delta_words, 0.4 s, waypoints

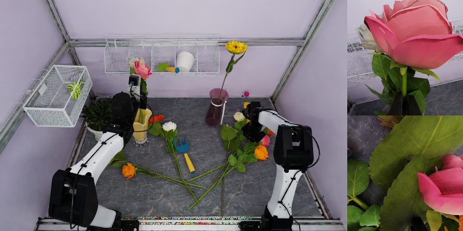R 405 869 559, 16 98 11, 62 -1 -79, 23. L -141 542 609, 16 0 99, 98 14 -16, 4. Camera 889, 0 77 64, 100 0 0

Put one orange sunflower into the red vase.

R up 8 tipaway 0 open 1 L right 0 tipaway 0 open 31
